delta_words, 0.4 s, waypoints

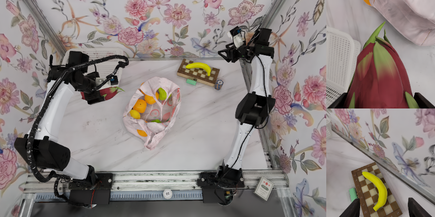R 303 688 684, -59 49 63, 74 2 68, 59. L -285 693 445, 15 92 35, 26 31 -92, 83. Camera 931, -1 89 46, 100 1 0

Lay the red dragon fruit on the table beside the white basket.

R right 0 tipaway 0 open 1 L left 107 down 99 away 59 tipaway 3 cw 10 tipright 14 close 5
